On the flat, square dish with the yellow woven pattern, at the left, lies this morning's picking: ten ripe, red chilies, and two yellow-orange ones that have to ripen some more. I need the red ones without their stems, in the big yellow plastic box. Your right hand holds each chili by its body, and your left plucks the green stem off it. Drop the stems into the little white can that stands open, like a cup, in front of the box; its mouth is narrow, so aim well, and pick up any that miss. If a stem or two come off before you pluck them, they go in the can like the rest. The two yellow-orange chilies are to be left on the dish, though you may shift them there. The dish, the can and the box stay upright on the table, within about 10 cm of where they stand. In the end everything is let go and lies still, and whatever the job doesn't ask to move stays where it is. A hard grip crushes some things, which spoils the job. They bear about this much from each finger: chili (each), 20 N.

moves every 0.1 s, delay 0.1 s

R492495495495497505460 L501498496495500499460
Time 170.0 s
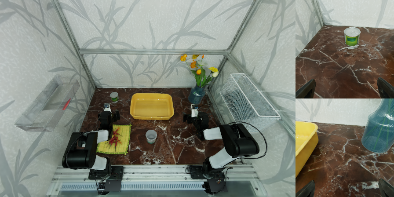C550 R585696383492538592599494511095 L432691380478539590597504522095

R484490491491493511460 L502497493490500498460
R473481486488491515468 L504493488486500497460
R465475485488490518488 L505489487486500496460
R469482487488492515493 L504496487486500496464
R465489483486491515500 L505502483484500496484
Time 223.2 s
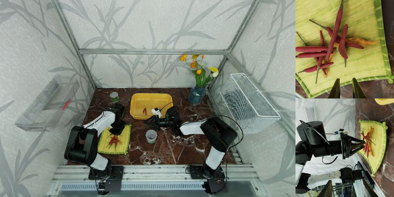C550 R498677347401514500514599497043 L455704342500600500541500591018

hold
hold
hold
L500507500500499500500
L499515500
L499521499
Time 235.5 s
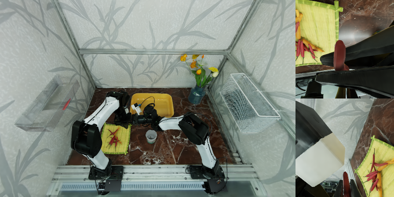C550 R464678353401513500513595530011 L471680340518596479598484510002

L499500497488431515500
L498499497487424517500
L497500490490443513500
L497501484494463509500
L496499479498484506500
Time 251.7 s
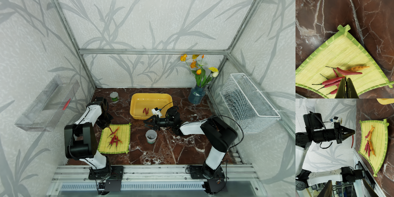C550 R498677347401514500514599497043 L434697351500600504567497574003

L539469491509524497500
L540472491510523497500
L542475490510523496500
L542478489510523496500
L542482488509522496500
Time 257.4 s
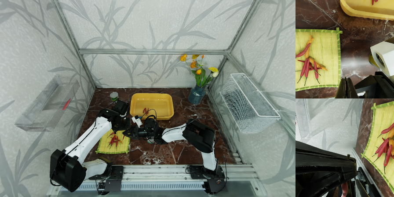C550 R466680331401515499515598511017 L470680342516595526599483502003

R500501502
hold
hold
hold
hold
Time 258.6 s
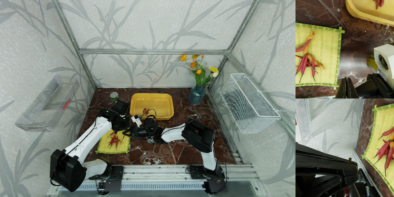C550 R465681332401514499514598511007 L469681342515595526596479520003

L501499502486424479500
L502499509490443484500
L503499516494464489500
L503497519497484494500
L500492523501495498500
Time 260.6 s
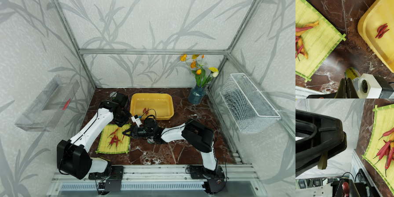C550 R465680332401514499514598511007 L470676350517596524568471567003

hold
hold
hold
hold
hold
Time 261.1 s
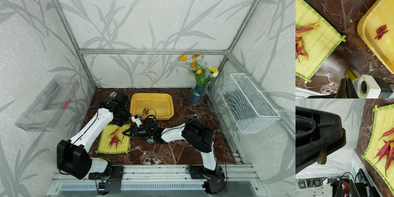C550 R465680332401514499514598511007 L469676351516595525568471567003

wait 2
R513500506500501494500
R526499511501502489500
R536497520501503487500 L506501496498503501500
R538493526502502488500 L511501492497506502500
R537499526502501488500 L515501489496509503500
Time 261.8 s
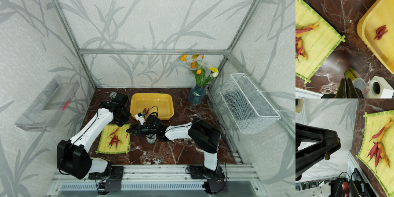C550 R472679337403522503523597511007 L470676351516595525569471566003

R526507515500499489500 L512500490496508503500
R523509515500498489500 L515501488496508504500
R522505521501498489500 L518503485496509505500
R524499528502498489500 L525504482495511505500
R518491525503499493500 L517503485496507504500
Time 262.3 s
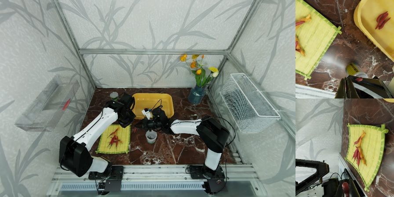C550 R484683347407537505537592510007 L477677347516597521577475559003

R516493524502499493500 L516504487496506505500
R516498524502498492500 L518506487496506505500
R517499531502498490500 L524508486495508506500
R514501526501498492500 L518506488496506505500
R514512526499499490500 L516507489496506505500
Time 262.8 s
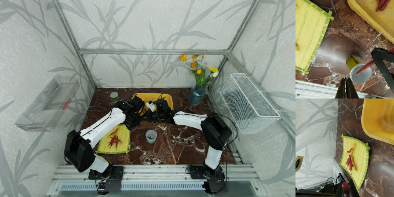C550 R491680361411545510546588513007 L487679343514598515584481550003

R515521525498498488500 L517508489497506505500
R515523531498499487500 L522511488496508506500
R512517524498499490500 L517509490496506505500
R513518525499499490500 L517510493496506504500
R513521527499499489500 L518511494497507505500
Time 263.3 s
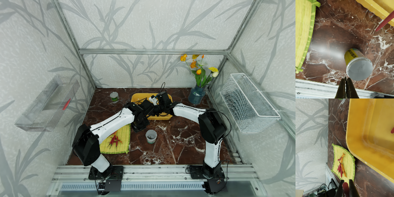C550 R497683373417555511556582512007 L495683340510599510590486542003

R513525534499500488500 L522514492496509505500
R511522525499500490500 L518511492497507505500
R513526525498501489500 L515511495497507504500
R512529525499501488500 L516510497497508504500
R511533533500501487500 L519514496497510505500
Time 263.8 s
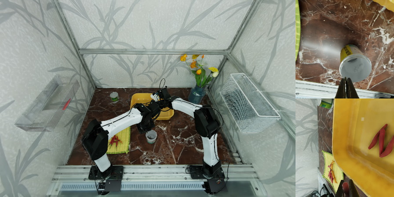C550 R501689385423563513564576512007 L503688338507600506593492535003

R509529522499500489500 L515512495497509505500
R510532517498501489500 L510510495497509505500
R510532512498501489500 L507506497497509504500
R507531513499501490500 L506505497497509504500
R506530512499501490500 L504506495496509505500
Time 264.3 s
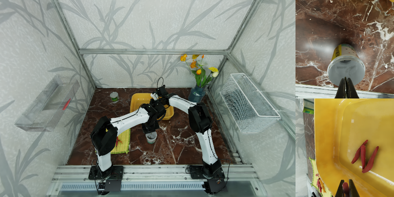C550 R503698393431571514573567513007 L509692339504600503596495527003

R506526509499501492500 L501506493496508505500
R505521507499501492500 L499504492496506505500
R504519504499501492500 L497503492497505504500
R503518504500502492500 L497501492497503504500
R503518502499502493500 L496502493497503504500
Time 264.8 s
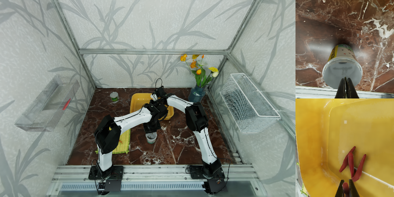C550 R504705396438577515578561512007 L511693339503600502598497521003

R503519502499502493500 L496502493497503504500
R501520500499501493500 L496502493497502504500
R500518500499500493500 L497502494498502503500
R498514498499500495519 L498501496499501502516
R497510498498499497519 L498500498499501501516
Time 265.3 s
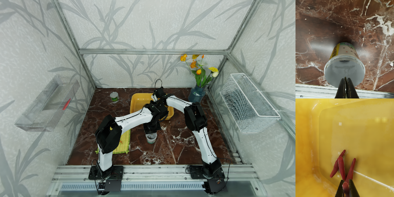C550 R506709398443581517582556511010 L510693337500600500598500519006

R497508497498499498512 L499500500500500500510
R497508497
R497509497
R498508497
R499506497
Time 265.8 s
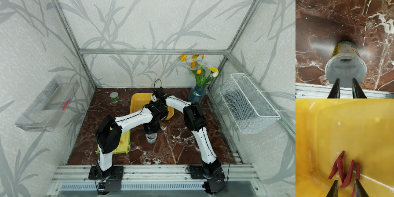C550 R506710398444581517583555511025 L510693337500600499598501519018

R499502499
hold
hold
hold
hold
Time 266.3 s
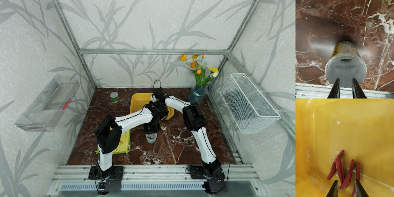C550 R506711397445582516583554511025 L510693337500600499598500519018

hold
R502487497498500506519 L488499497500503500500
R503473495497499513519 L475499494500507500500
R503461488496499518510 L463498490500509500500
R502447482496499520500 L458493492501509499500
R500432483498499522500 L459492493502509498500
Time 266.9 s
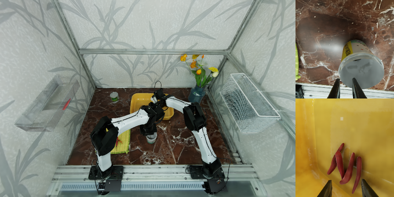C550 R506711393440579510580560508044 L502694334498600498599502514018

R496439490501499518500 L473494495501507498500
R495446483501499518500 L473497494501508499500
R496455474499499517500 L470499493501509499500
R497458464496499518500 L460500490500509500500
R497459477499500516500 L471497494501507499500
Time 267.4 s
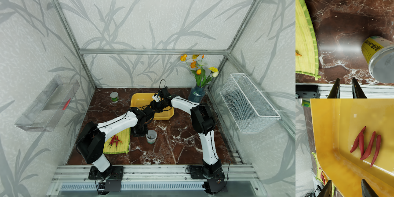C550 R506697386427568507568573507044 L489693332499600499600501507018

R493456476501500517500 L473498494501508499500
R491458471501499518500 L469501492500509500500
R490460459499498520500 L460503489499509500500
R490463470500498517500 L471500492500507500500
R490463471501499518500 L472501491500509500500
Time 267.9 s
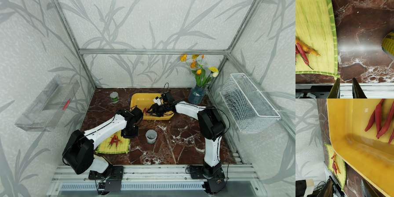C550 R505690374418557505557582503044 L475693330500600500600500501018

R490464469501499519500 L469504490499510500500
R491467458499499520500 L460506487499510500500
R491467469501498517500 L471503491499508500500
R490466472502498518500 L472504490499510499500
R491467472502499520500 L468508489499511500500
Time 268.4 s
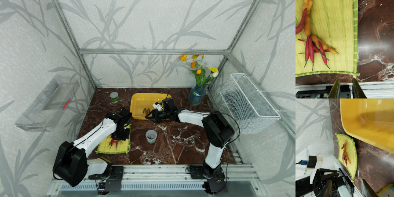C550 R502685361410544502544590500044 L463695327500600501600500494018

R492471464500499520500 L462511486499510500500
R492471467500498521500 L466511488500512499500
R493468477501498521500 L473510491500513499500
R496468484502499520500 L478511493500512499500
R497470487503499518500 L483509496500511499500
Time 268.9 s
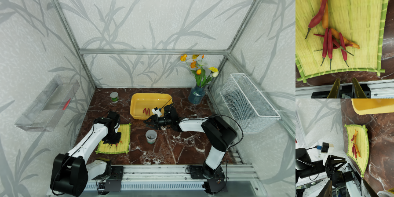C550 R499684350404528501528596495044 L449699323499600499599501487018

R498475487503498515500 L488507497501509499500
R499480491502498511500 L491506499502509499500
R501486493502499507500 L492506498502508499500
R502491495501499505500 L493506499501507499500
R503495494500499503500 L493506499501506499500
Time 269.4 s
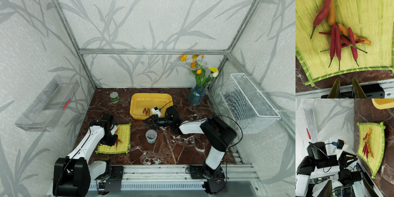C550 R497678348401516501516599497044 L444701322499600499598501479018

R503497494 L494506499501506499500
R503498494 L494506498501506499500
R503497495 L496505499501505499500
R502495497 L498503500501504499500
R501495498 L500501500501502499500
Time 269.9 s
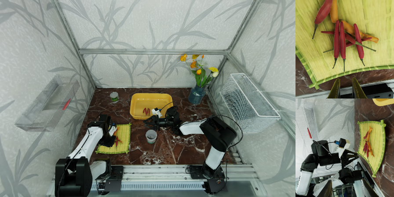C550 R498678347401515500515599496044 L441703321499600499597501474018

R500495499
R500496500
R500496500
R500496500
R500496500
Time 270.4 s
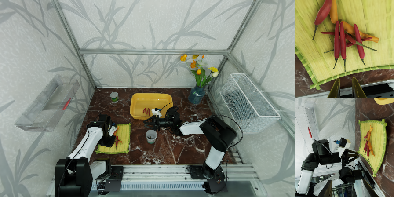C550 R498678347401514500514599497044 L441703321499600499596501473018

R500497500
hold
hold
hold
L500508499
L499515497
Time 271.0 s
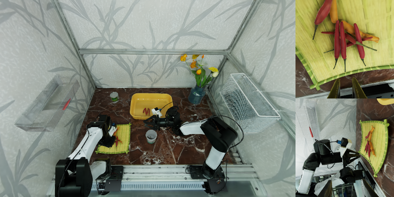C550 R498677347401514500514599497044 L441703321499600500596501472018

L499519497
L499517501
L500514504
L500513505
L500510504
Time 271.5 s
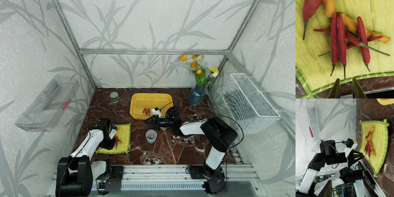C550 R498677347401514500514599497044 L440710319499600499596501473018

L500509504
L500509503
L500510502
L500509501
L500506502
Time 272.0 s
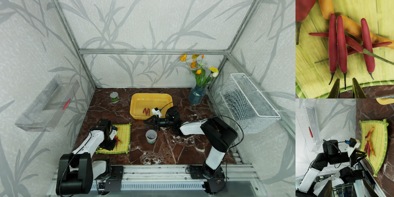C550 R498677347401514500514599497044 L440714320499600500596501473018

L500503502
L500502502
hold
hold
hold
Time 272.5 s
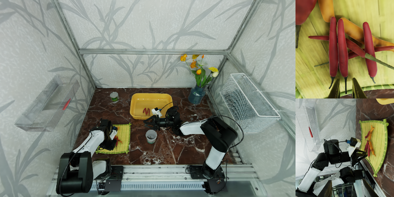C550 R498677347401514500514599497044 L440714320499600501596501473018

hold
hold
hold
hold
L500500500500501500495
L500500500500501500495
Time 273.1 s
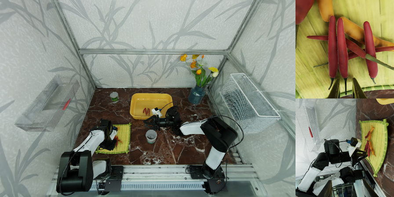C550 R498677347401514500514599497044 L440715320499600500596501472017

L500500500500501500495
L500500500500500500495
L500500500500500500495
L500500500500500500495
L500500500500500500495
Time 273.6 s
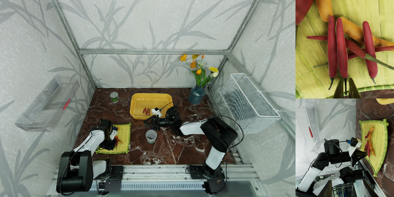C550 R498677347401514500514599497044 L440715320499600500596501472006

L500500500500500500495
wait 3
L500495500500500500508
L500490501
L500474501
L500459502
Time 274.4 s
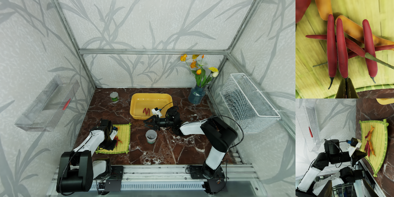C550 R498677347401514500514599497044 L440714320499600499596500472002

L509445509503496497500
L517440509503493495500
L530444511501490493500
L539449514500488491500
L541460515500486491500
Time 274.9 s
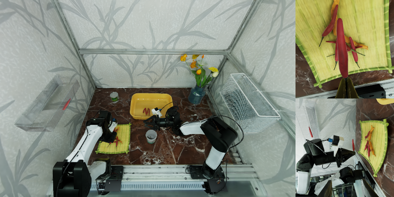C550 R498677347401514500514599497044 L445694327502600507597499475002

L538470516499485492500
L535476516500485493500
L532480517501486494500
L529482517502487494500
L525485516503489495500
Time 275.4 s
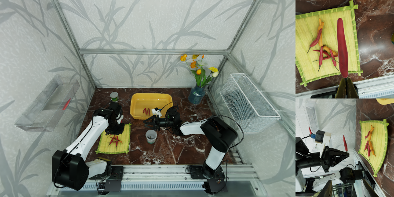C550 R498677347401514500514599497044 L459685334509599508599492486002

L521486515503490495500
L517488513503492495500
L515488513504493495500
L515489512504494495500
L515490512504495496500
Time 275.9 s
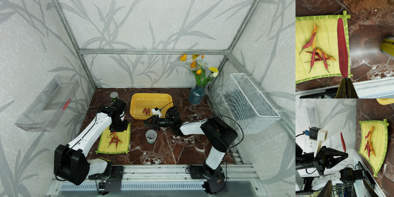C550 R498677347401514500514599497044 L465683337512599510599489495002

L514490512505495496500
L514490512505495496500
L513489512505495495500
L511490511504496496500
L509491510504497497500
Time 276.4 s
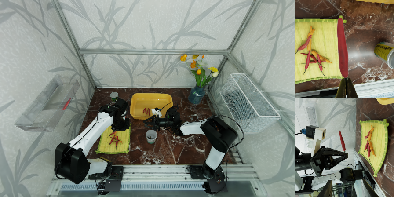C550 R498677347401514500514599497044 L468682339514598512599486500002

L508491508503498497500
L507491507503499497500
L507491506503499498500
L506492506503499498500
L505493505503499498500
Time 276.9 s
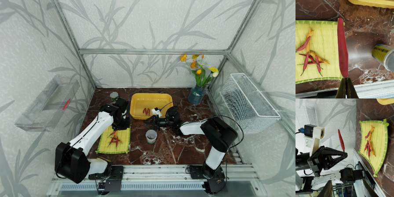C550 R498677347401514500514599497044 L469681340515598514599485502002

L503496503
L502498502
L501499501
hold
hold
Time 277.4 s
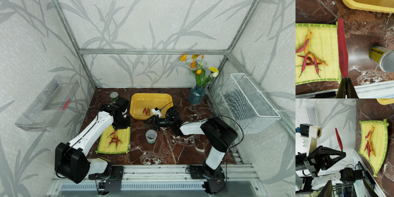C550 R498677347401514500514599497044 L470680342516597516599483502002

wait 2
R487499504503500500500
R473497509505499500500
R461499510506499500500
R457509511504500498500
R458516509502501496500
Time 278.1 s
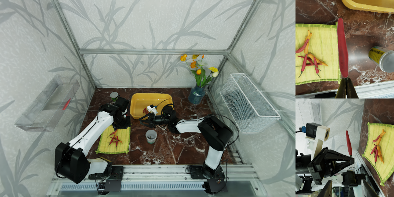C550 R489672348401510498510599505044 L470680342516597516599483502002

R470517508500502496500
R470516507501503497500
R467517507502503497500
R463518507503502497500
R465518505503501497500
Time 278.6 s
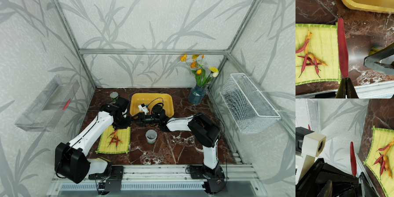C550 R474673350401511498510599511044 L470680342516597516599483502002

R469519505504502496500
R480517502503501496500
R488516499501500497500
R495515496500499497500
R496514495
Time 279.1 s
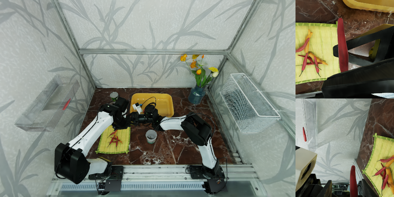C550 R465675353401512502512598516044 L470680341516598515599483502002

R496513495499498498465
R496513495498498498465
R498512496498499498481
R499502498
hold
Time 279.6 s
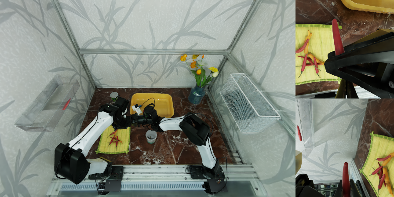C550 R464678352401514501514598515009 L470680342517597516598483502002

hold
L500501498498493499500
L500501497497485498500
L500501497493463494500
L500500497490445491500
L500500498487430489500
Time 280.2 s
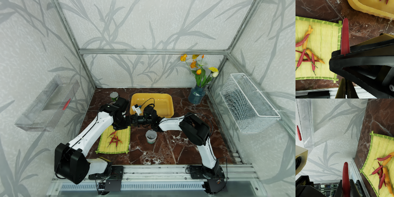C550 R464678352401514501514598515009 L470680341517597516596480521002

L499500498486423488500
L499499491490442491500
L498500485493463495500
L496498480498484499500
L495497478499496502500
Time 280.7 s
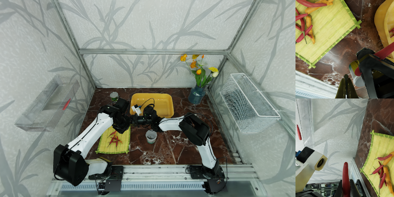C550 R464678351401514500514598515009 L471680339519597515559476577002

R502500503 L494497479500501503500
R502500503 L493497482499504505500
R502500503 L491497484499506506500
R502500502 L490496485498507506500
R502500502 L490495486499508506500
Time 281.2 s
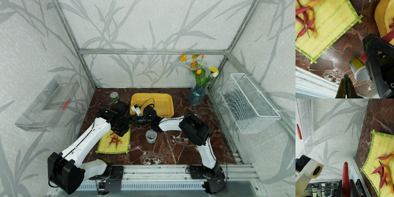C550 R464678351401514499514598515009 L472678335521596517560474576002

R502500502 L491493486500509506500
R502500502 L492491487501510505500
R502500501 L492492490501507505500
L493493493500505504500
L494494495500503504500
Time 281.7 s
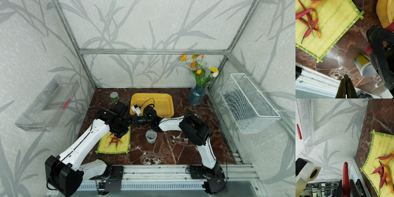C550 R464678351401514499514598515009 L471677331520597516566475570002

L494495496500502504500
L494495496500502504500
R500498501 L494496496500501503500
R500498501 L495496497500501503500
R500498501 L496498497
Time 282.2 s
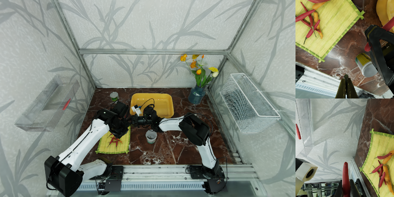C550 R464679351401514499514598514009 L470676331518597516568476569002

R500498500 L498498499
R500498500
R500498500
hold
R500498500
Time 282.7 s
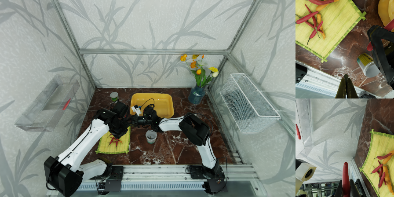C550 R464679351401514500514598514009 L469675330516597515569478569002

R505498513501501494500
R511498526501502488500
R518497537502503486500 L508501502500504501500
R523493541502502486500 L514501504499507502500
R525497537502501486500 L520502506498510503500
R517502521500499489500 L514503506498507503500
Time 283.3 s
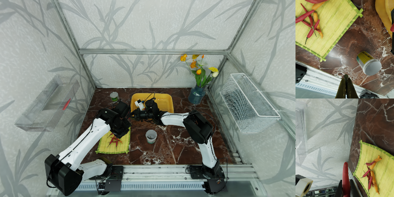C550 R470678364404526506527595515009 L472675331517598515573478565002

R519506517499498488500 L518506506498508504500
R522507519499498488500 L524508507498509504500
R526505524500498487500 L532509509498511505500
R521503520500498490500 L523509508499507503500
R524510519499498489500 L523510508499507503500
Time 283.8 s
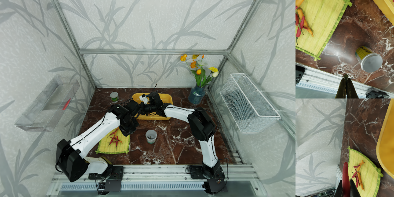C550 R479678375409539509540590515009 L482677332513599509582484555002

R525518517497498488500 L525512507499507503500
R528521520497498486500 L532515509499510504500
R520521514497498489500 L524513506499507503500
R523530516496499488500 L523514507499507503500
R525537515495499486500 L524515507499508503500
